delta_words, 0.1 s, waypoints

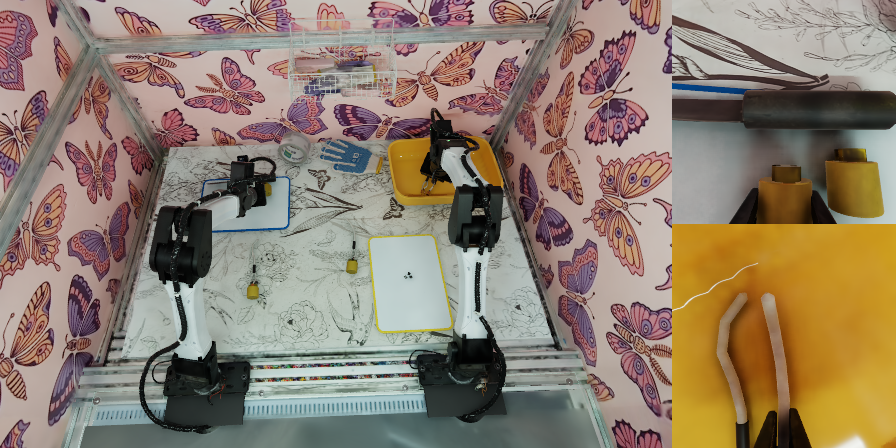R 317 945 743, 20 90 39, 89 -1 -45, 7. L -268 941 671, -6 76 65, 99 -1 10, 31. Camera 974, -1 86 51, 100 1 0

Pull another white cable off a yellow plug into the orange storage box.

R left 2 down 1 tipaway 0 open 21 L left 8 down 7 away 9 ccw 1 tipleft 1 close 31
